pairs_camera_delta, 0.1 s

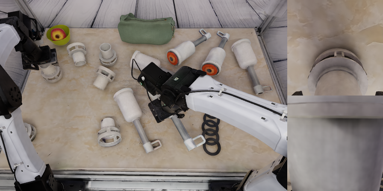R 87 42 632, 8 22 97, 88 -47 3, 70. L -412 -128 782, -2 30 95, 97 -22 9, 75. Camera 695, -1 -47 -88

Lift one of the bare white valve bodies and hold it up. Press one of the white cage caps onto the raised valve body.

R: position x=+0 y=+0 z=+0 grip=-16 | L: position x=+1 y=+3 z=+3 rotation rx=-0.3 ry=+0.3 rz=-0.3 grip=-40
